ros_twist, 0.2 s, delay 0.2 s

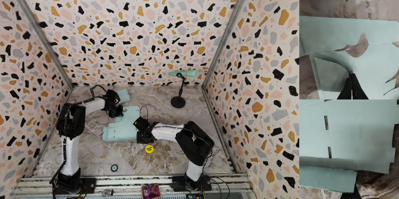R 241 -41 20, 22 25 -94, 4 -97 -24, 0. L 442 113 16, 19 -40 -90, 7 -91 41, 0. Camera -142 -67 858, 66 -3 -75, -2 -100 1

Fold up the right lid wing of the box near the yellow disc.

right_twist: {linear: {x: 0.048, y: 0.002, z: -0.004}, angular: {x: 0.00, y: 0.00, z: 0.00}}
right_gripper: {position: 0.000}
left_twist: {linear: {x: 0.000, y: 0.000, z: 0.000}, angular: {x: 0.00, y: 0.00, z: 0.00}}
left_gripper: {position: 0.000}
